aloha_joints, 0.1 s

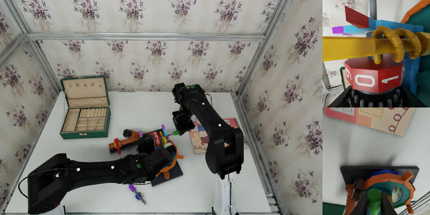R joints 18 119 112 -84 -5 89, 364 -161 139, -3 9 -100, -94 -34 0, 18. L joints -65 105 67 -14 -57 36, 304 -16 135, 90 5 -43, -42 -15 -90, 69. Camera -113 -62 867, 65 -1 -76, 0 -100 2
[-1.138, 1.827, 1.166, -0.249, -0.987, 0.621, 0.77, 0.317, 2.075, 1.949, -1.468, -0.088, 1.554, 0.20]

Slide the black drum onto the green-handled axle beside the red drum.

[-1.138, 1.827, 1.166, -0.249, -0.988, 0.621, 0.31, 0.343, 2.068, 1.935, -1.458, -0.094, 1.581, 0.00]
